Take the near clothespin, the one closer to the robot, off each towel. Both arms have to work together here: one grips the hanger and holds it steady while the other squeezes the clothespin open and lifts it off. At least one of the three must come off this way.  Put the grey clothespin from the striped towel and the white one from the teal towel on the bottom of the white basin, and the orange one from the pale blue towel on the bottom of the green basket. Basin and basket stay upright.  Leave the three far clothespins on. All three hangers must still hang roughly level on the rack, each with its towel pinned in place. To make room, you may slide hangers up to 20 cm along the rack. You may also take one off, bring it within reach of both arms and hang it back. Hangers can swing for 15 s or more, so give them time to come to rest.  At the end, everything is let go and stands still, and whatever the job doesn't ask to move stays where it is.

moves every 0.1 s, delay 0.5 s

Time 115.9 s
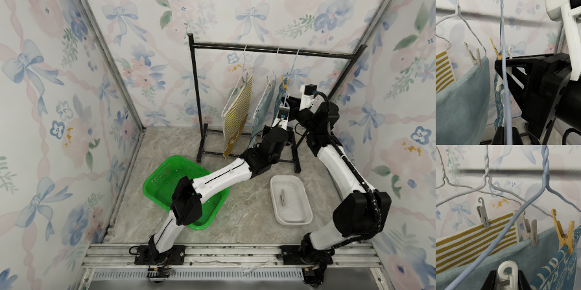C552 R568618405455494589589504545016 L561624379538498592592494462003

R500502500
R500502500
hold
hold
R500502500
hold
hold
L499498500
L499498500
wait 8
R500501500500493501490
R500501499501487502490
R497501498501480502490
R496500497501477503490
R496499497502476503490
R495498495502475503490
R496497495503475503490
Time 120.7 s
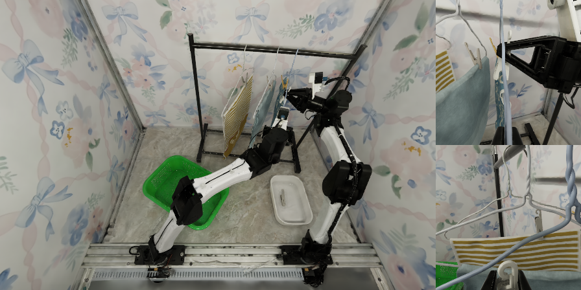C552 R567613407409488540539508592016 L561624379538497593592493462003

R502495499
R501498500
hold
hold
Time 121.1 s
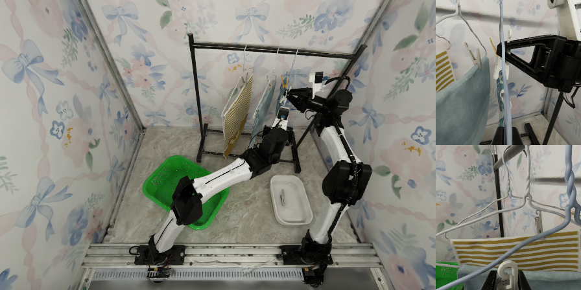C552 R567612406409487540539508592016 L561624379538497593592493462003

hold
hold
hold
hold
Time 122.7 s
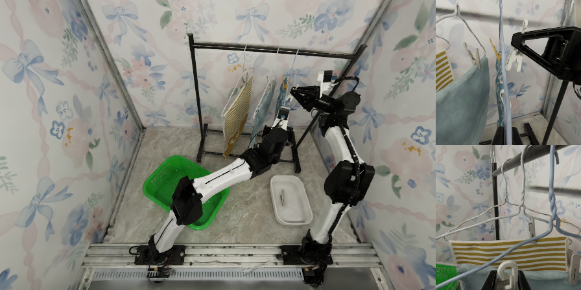C552 R575608404411484542542503591016 L561624379538497592592493462003

R513519461488507489490
R513526467486506491490
R515536467483507491490
R516541465481509491490
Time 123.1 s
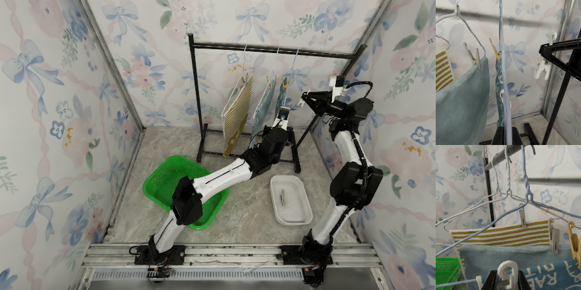C552 R587615401413491549547512587016 L561624379538497592592493462003

R512536464483508492490
R508534457483508491490 L500499500500500500540
R504531454484508490490 L500499500500500500540
R499524459487506492490 L500499500500500500528
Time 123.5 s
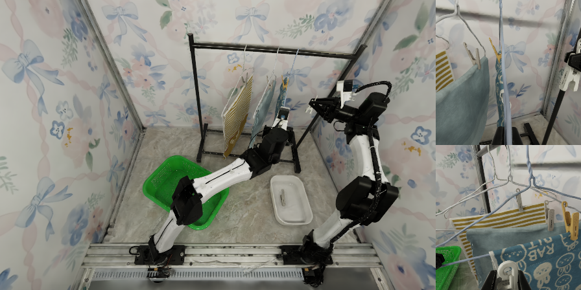C552 R592617393417503556556513582016 L561624379538497592592493462003

R497525458487507492490
R496532458486508492490
R497531464486507494490
R496531466486507493490 L495500486
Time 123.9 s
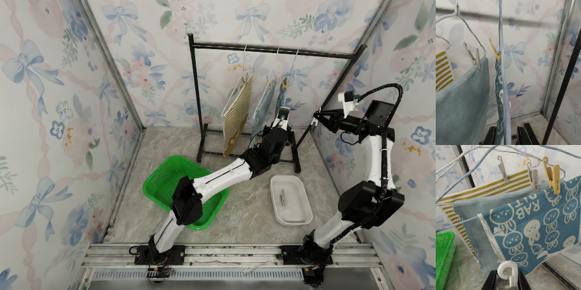C552 R599628386426521564567521571016 L561624379538497592592493462041

R495532466487508493490 L489501472
R494532467487507494490 L486501468
R491532466487508493490 L483492461502500497500
R490532467487508493490 L481488461503499495500
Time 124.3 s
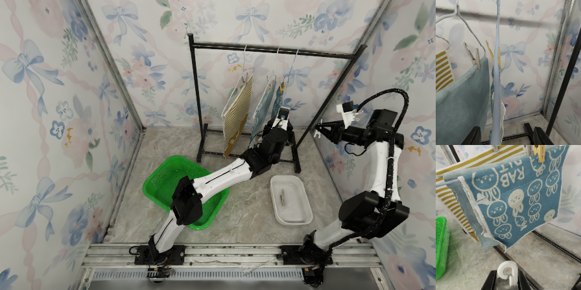C552 R600636375435536568576522561016 L561624379538497592592493462043

R490532469487508494490 L480492467502498496500
R488531471487508494490 L479495467502498497500
R488531472487508494490 L477498466
R487534471487509495490 L475502465
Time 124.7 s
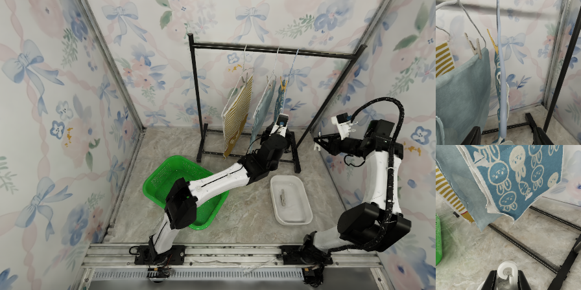C552 R601645368446549568584522550015 L559627371539500592592495461043

R488534471488509494490 L473499463
R490533472488510494490 L471498464
R491532473488510493490 L470500465
R492535473488511493490 L479501477
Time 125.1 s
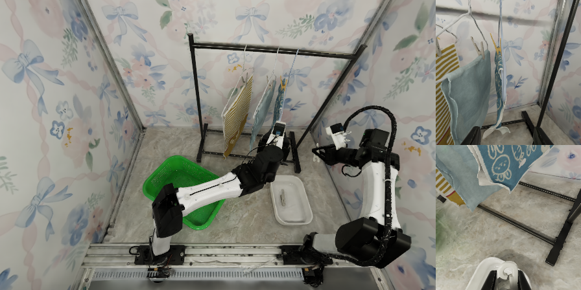C552 R599656358459564565591520537015 L552626358539498592592493461043

R492538471487511493490 L489502489
R493534473488511493490 L497504498
R494535476488511493490 L500509500
R495538477488511493490 L501509500500500503500
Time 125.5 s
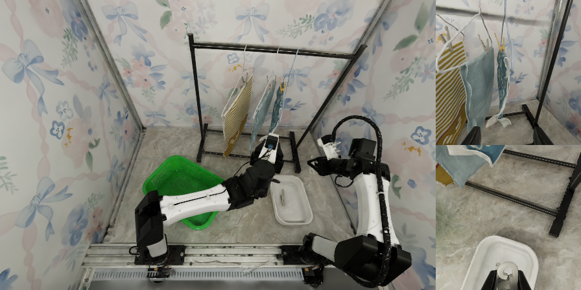C552 R596665351470574560595517527015 L544625347539497592592493461043

R496541478488511494490 L501509500500500503500
R498529484492509496490 L501508500
R500524490495507497490 L501504500
R499521495497506497490 L501502500
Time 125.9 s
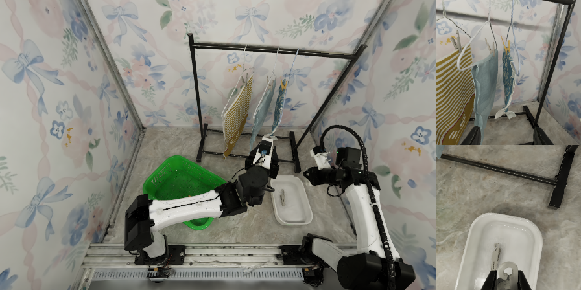C552 R594675343482583553598511516015 L541623344537495593592490462043

R497523495497504498490
R496521495497503499490
R497518496497502499490
R496516497
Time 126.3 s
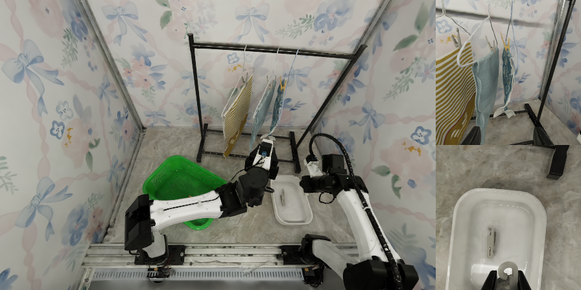C552 R594686338493590544600505506015 L541625344537496593592493462043

R495515496497501500490
R495515495
R495514495497500501490
R495515494497500501490
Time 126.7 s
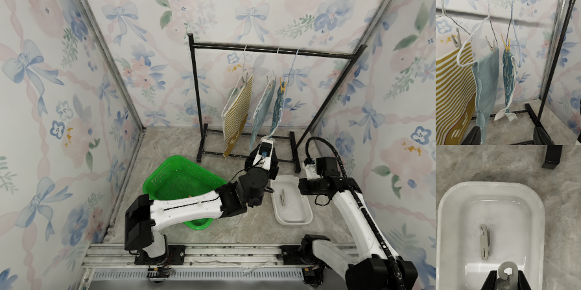C552 R594691338498591542600502501015 L541625344537496593592493462043

R494513494
R493510494
R494507495
R494506495
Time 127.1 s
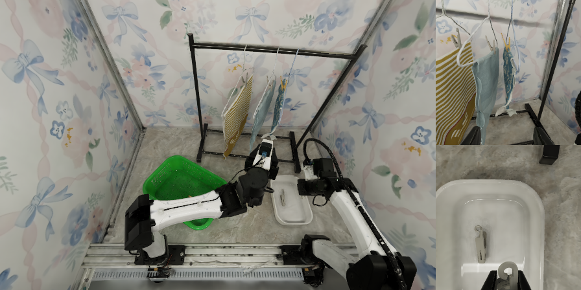C552 R594694338500592540600500499015 L541625344537496593592493462043

R494507494498498501490
R494507494498498501490
R495505495
R497502496
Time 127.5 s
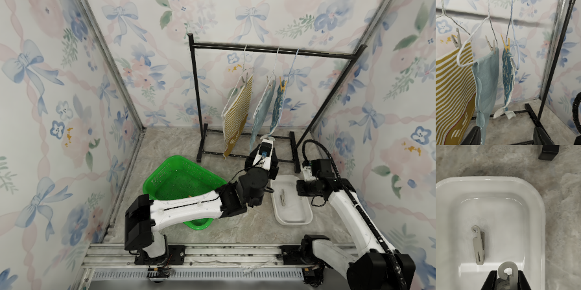C552 R594696338501592540600500498015 L541625344537496593592493462043

R498500498
R498500498
R499500498
hold
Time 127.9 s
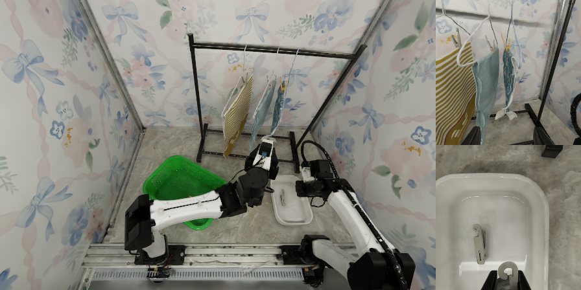C552 R593697337501592538600500499015 L541625344537496593592493462043

hold
hold
hold
hold
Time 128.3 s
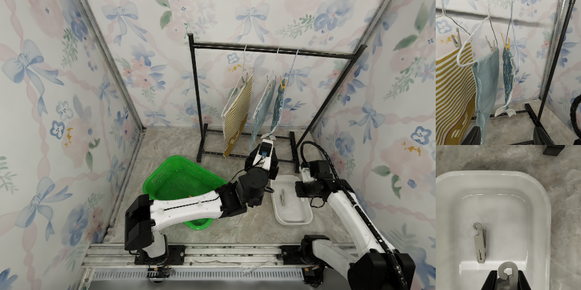C552 R593697337500592538600500499015 L541625344537496593592493462043

hold
hold
hold
hold
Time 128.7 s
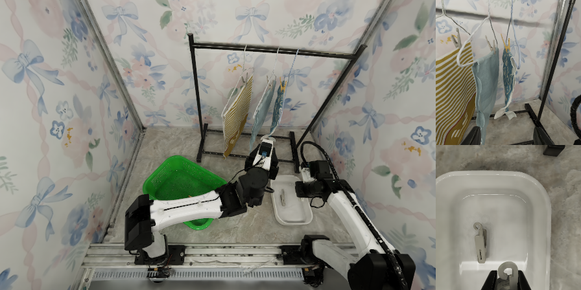C552 R593697337500592539600500499015 L541625344537496593592493462043

hold
hold
R500514500
R500527500
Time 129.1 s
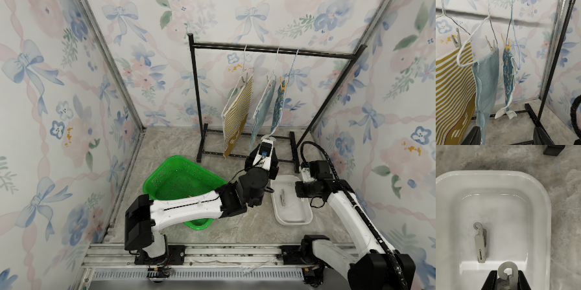C552 R593697337500592538600500499015 L541625344537496593592493462043

R500536502
R500533507
R500517513505500500490
R500514515506500500490
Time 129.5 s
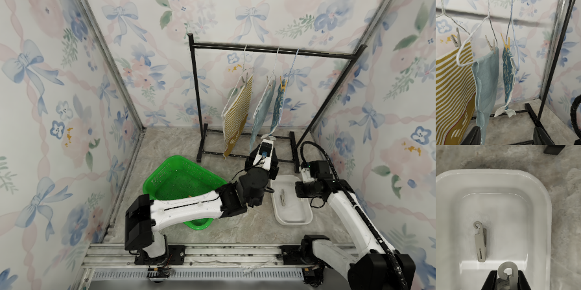C552 R593698336500593538600500499015 L541625344537496593592493462043

R500513515506500500490
R500515512505500500490
R500514510504500500490
R500510511504500500490
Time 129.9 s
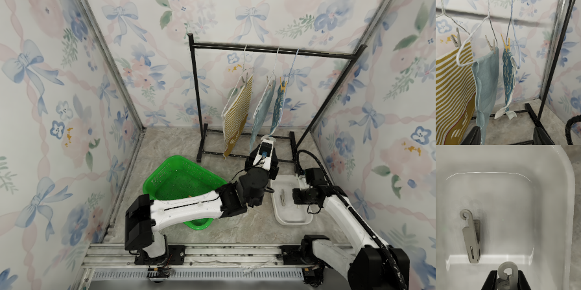C552 R593711332500594533600500499015 L541625344537496593592493462043

R500508511504500500490
R500508510504500500490
R500506508503500500490
R500506508503500500490
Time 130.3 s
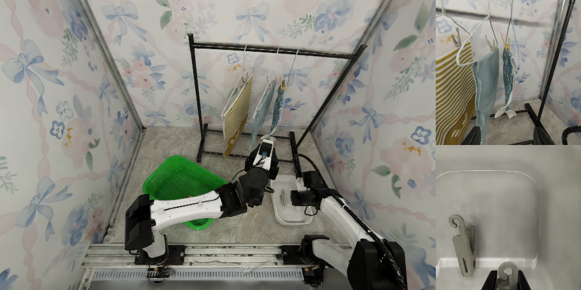C552 R593716333500594535600500499015 L541625344537496593592493462043

R500506508
R500507507
R500505506
R500502507
